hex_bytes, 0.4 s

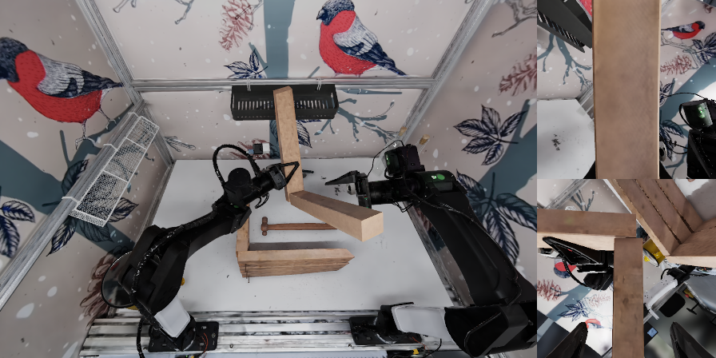R 169 463 322, -94 34 10, 18 71 -68, 75. L 74 473 451, 84 -17 51, 26 -70 -67, 30. Camera 798, 0 77 64, 100 1 0

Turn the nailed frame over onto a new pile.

8018007FC7FE80A80832E7FF8038097FC808807FFF
